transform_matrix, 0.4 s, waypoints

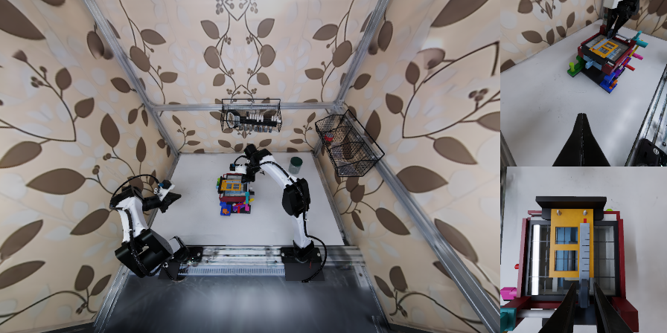R 358 -4 175, 1 50 -87, 100 -3 0, 23. L 223 316 225, 56 -61 -56, -74 -68 0, 0. Camera -140 -64 896, 64 2 -77, 1 -100 -2
right matrix: 0.027 1.000 0.014 0.358 0.866 -0.030 0.499 -0.004 0.499 -0.001 -0.867 0.175; gripper: 0.023
left matrix: 0.378 -0.738 0.560 0.223 -0.417 -0.675 -0.608 0.316 0.827 -0.003 -0.563 0.225; gripper: 0.000

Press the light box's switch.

right matrix: 0.027 1.000 0.014 0.358 0.866 -0.031 0.498 -0.010 0.498 -0.002 -0.867 0.182; gripper: 0.024
left matrix: 0.378 -0.738 0.560 0.223 -0.417 -0.675 -0.609 0.316 0.827 -0.003 -0.562 0.225
